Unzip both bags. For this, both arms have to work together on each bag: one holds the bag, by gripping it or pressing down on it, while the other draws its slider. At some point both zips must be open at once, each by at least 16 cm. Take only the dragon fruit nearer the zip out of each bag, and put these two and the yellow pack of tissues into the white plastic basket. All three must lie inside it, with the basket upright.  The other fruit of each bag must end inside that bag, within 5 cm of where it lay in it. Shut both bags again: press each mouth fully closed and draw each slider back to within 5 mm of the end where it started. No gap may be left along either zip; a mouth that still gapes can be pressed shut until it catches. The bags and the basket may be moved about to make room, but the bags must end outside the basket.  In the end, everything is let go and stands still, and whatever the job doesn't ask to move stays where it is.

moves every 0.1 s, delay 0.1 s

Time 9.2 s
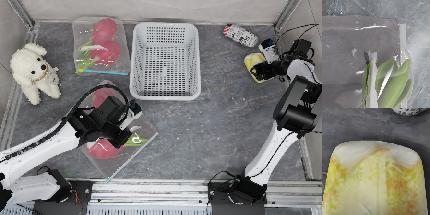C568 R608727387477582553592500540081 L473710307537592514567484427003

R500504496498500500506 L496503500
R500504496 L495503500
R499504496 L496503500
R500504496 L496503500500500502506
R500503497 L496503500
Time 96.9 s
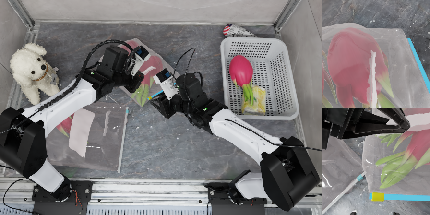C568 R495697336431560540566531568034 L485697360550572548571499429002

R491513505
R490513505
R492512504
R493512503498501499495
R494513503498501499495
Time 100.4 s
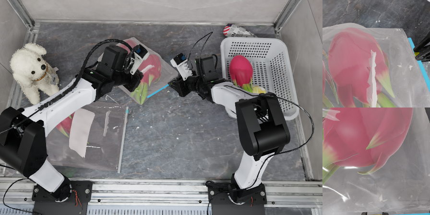C568 R511717363432563537567534566014 L484697361548572550572500431002

R513513506500499497500 L501500497
R514513507499499497500 L502500497
R513512506499499497500 L502500497
R512511506499499497500 L502500498
R511511505499499497500 L502500498
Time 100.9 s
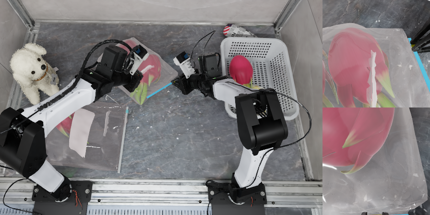C568 R514719366433564537567533566014 L483697361548572550572500431002

R511511504 L502500498
R511511504 L502500498
R509509502 L502500498
R507507501 L501500498
R506506499 L501500498
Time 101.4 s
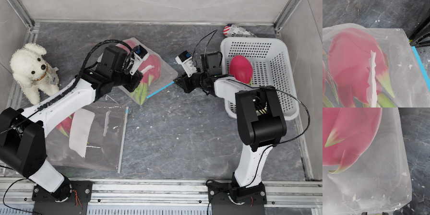C568 R517721368433565537568532566014 L483697361548572550572500431002

R505506499 L501500498
R505505499 L501500498
R505505499 L501500498
R504505498
R503504498
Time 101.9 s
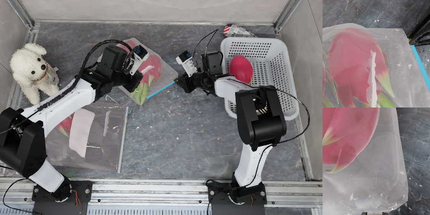C568 R517722369434565536568532566014 L483697360549572550572500430002

R501503498
R501503498
R501503498
R501503498
R501503498
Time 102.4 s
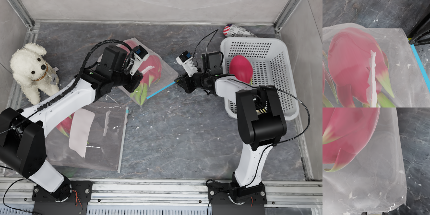C568 R518722368434566536567531567014 L484697360549572549571500430002

R501503499
R501503499
R501503499
R501503499
R501502499
R501503499
R501503499
R501502499
R501502499
R501502499
R501502499
R501502499
R501502499
R500501499499500500515
R500500500499500500515
R499497500500500500509 L499500502
R498489503503499502500 L497500506502497501498
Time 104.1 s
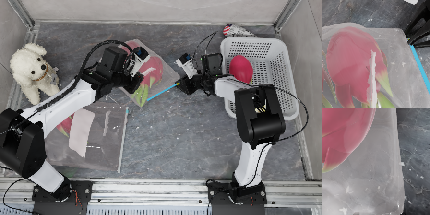C568 R518725367435568533568533566029 L485697358551572547569498428002

R503475503504499502500 L496500507502496501498
R508463500505499502500 L496500507502496501498
R513450498505499502500 L496500507502497501498
R516435498507499503500 L495501507502497501498
R511437500509499503500 L495501506501497501498
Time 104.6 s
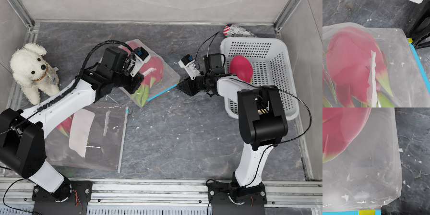C568 R522723364436571531569535563029 L485697358551572547569498428002

R508437498509498504500 L496501505501497501498
R507439494507497504500 L496501505
R510436491506496504500 L496501505
R506444495507497504500 L496501505
R491468495508496502470 L497491507498497498498
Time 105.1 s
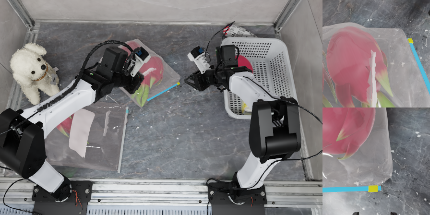C568 R529708363438571533571533563029 L485697358551572547569498428002

R477494495508495498470 L497480509495496495498
R473507496508495496490 L497473510493496493498
R478503499508496498500 L495463515491495489498
R489496504508498500500 L494455518489495486498
R495489507507500502500 L492452521488496483498
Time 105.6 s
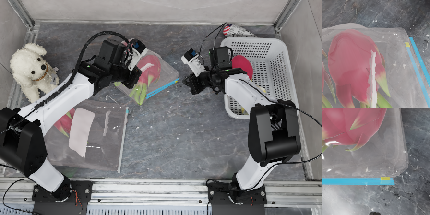C568 R524710360439573532569528567000 L483692362550574545573491433002

R496487506507500502500 L490452522487496482498
R495487505506499503500 L488459519487498483498
R495487504506499503500 L489467515488499485498
R496488503505499503500 L491473511489500486498
R496489501504499503500 L496479505493501489498
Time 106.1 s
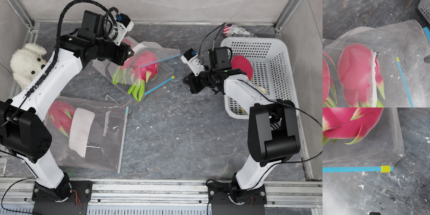C568 R524710362440572535570526567000 L477679372558572539576471442002

R497489501503499502500 L497481505494501490498
R497489500502499502500 L497482506495501491498
R498491500 L496480509496501491498
R498494500 L495481509498501492498
R499497500 L496482508498501492498
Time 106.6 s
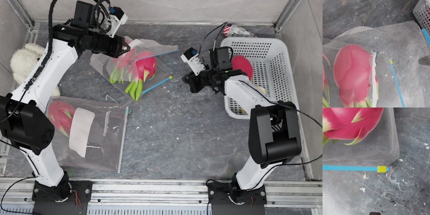C568 R523708362439570536569525568000 L474677374562571533574460446002

L496483507499500493498
L496483508499500493498
L495483509499500493498
L496484508500500494498
L498485506501501495498
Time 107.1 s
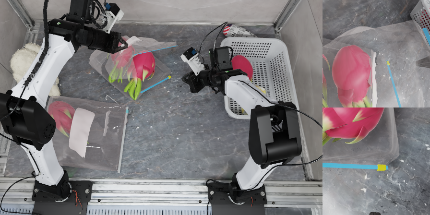C568 R523708362438570536568525569000 L472675376564570531573455448002

L500486504502501495498
L501486503502501496498
L501486503502501496498
L501486503502501496498
L501486503502501496498
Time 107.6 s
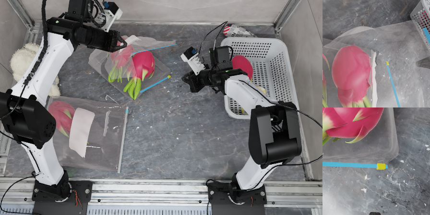C568 R523707362438570536568525569000 L471675377565570531573454449002

L502488502502501496498
L504490501502502497498
L505491501503502497498
L505492501503502498498
L504493502503501498498
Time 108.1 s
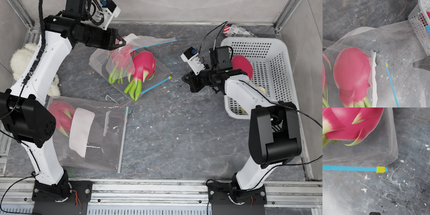C568 R523707362438570536568525568000 L471673377566569530572452450002

L503494502503501499498
L502494502504501499498
L502495502503501500498
L501496502503500500498
L501497501
